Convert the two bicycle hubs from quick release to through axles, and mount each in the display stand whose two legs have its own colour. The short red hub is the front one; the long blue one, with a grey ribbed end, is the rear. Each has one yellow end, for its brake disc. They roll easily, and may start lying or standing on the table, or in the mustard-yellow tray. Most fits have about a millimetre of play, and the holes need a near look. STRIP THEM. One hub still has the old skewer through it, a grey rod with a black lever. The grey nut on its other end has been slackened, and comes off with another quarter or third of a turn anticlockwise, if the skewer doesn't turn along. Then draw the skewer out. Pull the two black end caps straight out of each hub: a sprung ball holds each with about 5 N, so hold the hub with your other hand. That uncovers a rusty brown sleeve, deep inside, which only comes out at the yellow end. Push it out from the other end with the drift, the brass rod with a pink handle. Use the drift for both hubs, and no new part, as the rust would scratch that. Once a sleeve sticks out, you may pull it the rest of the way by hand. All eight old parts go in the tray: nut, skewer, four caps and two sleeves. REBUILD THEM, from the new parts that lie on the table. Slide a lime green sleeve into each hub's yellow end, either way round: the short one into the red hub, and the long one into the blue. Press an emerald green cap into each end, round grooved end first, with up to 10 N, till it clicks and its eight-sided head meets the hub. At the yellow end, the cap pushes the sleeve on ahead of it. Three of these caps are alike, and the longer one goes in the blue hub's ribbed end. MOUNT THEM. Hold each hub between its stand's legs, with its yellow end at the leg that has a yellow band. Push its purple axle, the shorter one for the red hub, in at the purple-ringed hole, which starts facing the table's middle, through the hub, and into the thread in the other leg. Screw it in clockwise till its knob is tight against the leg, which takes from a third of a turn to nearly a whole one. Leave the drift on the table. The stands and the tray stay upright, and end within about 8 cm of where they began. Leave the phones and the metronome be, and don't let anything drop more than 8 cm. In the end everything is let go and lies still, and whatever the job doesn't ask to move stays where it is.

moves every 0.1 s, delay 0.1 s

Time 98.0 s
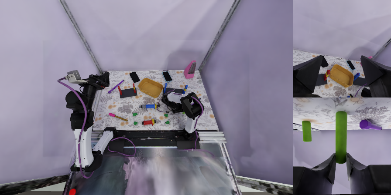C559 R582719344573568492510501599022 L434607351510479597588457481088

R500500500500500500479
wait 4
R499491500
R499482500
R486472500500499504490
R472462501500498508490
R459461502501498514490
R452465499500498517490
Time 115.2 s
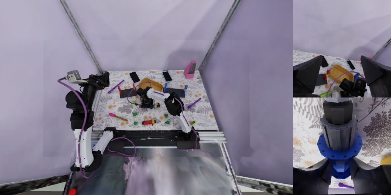C559 R504733359501600496498504600034 L434607351510479597588457481088

R505470501500498501490 L522530497508505515500
R510459502500496501490 L523529494512504518500
R510457503500495501490 L511516496513500515500
R516448506502490502490 L508512496514498515460
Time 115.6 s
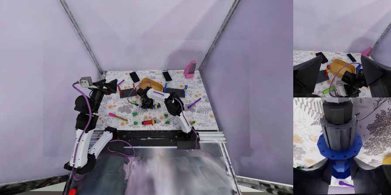C559 R506733357504600493496507600034 L443620350523479595590469471088

R521439511503486505490 L508510496515499515460
R524436514505485506490 L509513496514499514466
R531433515505483506490 L512518495514501516493
R536436512504481505490 L513519495515501516500
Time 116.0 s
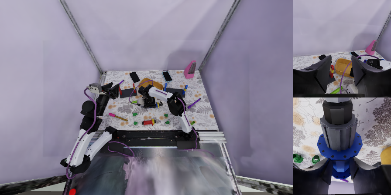C559 R511725358505600492486508599034 L448627349530474592593485465045

R535448507503482502490 L511516495514501514500
R538452505502480501490 L512517495514502515500
R540452505502479500490 L513517494514502515500
R535455505503481501490 L512516495513502513500
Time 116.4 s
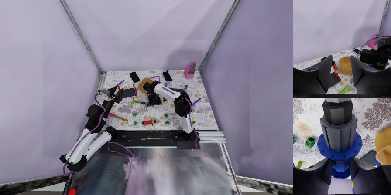C559 R519715360504600493471508595034 L453636348539471588592503461043

R536452506504482501490 L516521493513503515500
R535452505504482501490 L516522494514503516500
R529459503503485501490 L513517495513502513500
R521467502503489501490 L515519494513503515500
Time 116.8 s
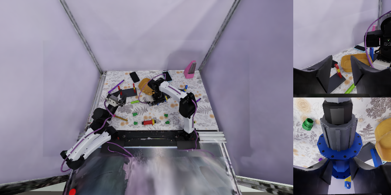C559 R528708362504600493456508590034 L459646346548471582587522456043

R514473501503493501490 L516521494514503515500
R509477500504496501490 L514517494512503513500
R508478501504497502490 L516522494513504514500
R508477501504498502490 L517521494514504515500
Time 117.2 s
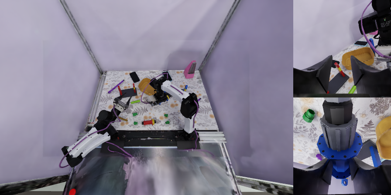C559 R530706362505600493451509587034 L464655345556472578581539456043

R508477501504499502490 L516518494512505512500
R507479501504499502490 L520521493512506514500
R505483501504500501490 L522521493514506515500
R502490503 L520520494512506513500
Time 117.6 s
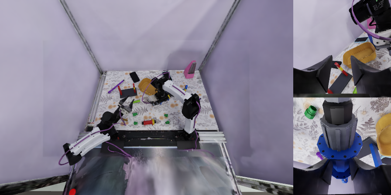C559 R532702362504600494449507586034 L469663344563474573573553457043

R499496504 L524527494511507515500
R496500505 L523525495513506515500
R496500505 L521519494512506512500
R497502504 L524523494512507514500
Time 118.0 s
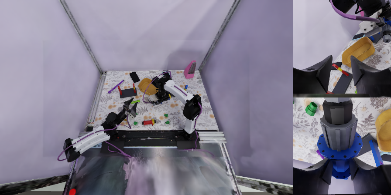C559 R533700362504600496449505586034 L476673343571481568559568457043

R498503502 L524520494514507514500
R498504502 L520514494513506510500
R498504502 L523519494513507511500
R498504502 L524517494514507511500
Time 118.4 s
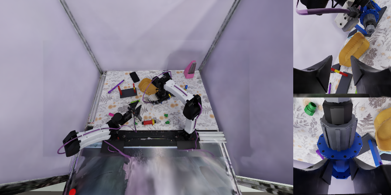C559 R532699362504600497449505586034 L483684343578490562543580459043

R498504502 L522512495513506509500
R498504502 L526514496513507510500
R499503501 L527512498514507509500
L525505498514506505500
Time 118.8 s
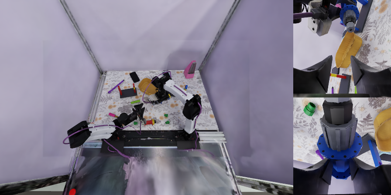C559 R532700362504600497449505586034 L490695343582500557526589462043

L528499501512506503500
L528487503512505499500
L527477506511504495500
L527474508509503493500
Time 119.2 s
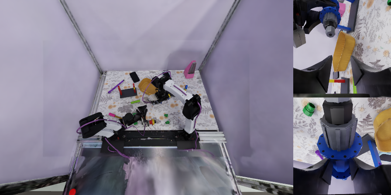C559 R532700363504600497449505586034 L497704343584509553512593466043

L524474507507503493500
L521475506506502492500
L518477505505502493500
L516481505504502494500
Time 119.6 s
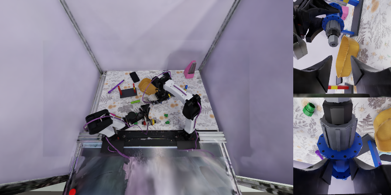C559 R532700363504600497449505586034 L502702346585506553513595470043

L515482505503502495500
L516482505503502494500
L515483505503502495500
L513485504503502495500
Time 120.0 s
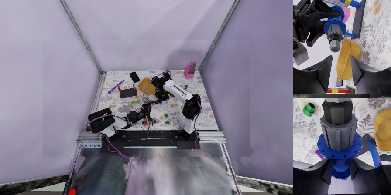C559 R532700363504600497449505586034 L505701347585504553513595471043

L509485503503502495500
L508484501503502495500
L507484500503501495500
L507484500503501495500
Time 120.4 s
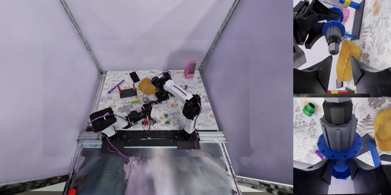C559 R532700363504600497449505586034 L506701348585505552513595471043

L507484501503501495500
L505485502502501495500
L504490501501501497500
L502496500
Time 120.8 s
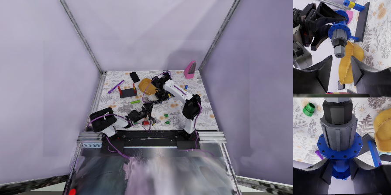C559 R532700363504600497449505586034 L508698348586500552516595473043

hold
hold
hold
L502500501
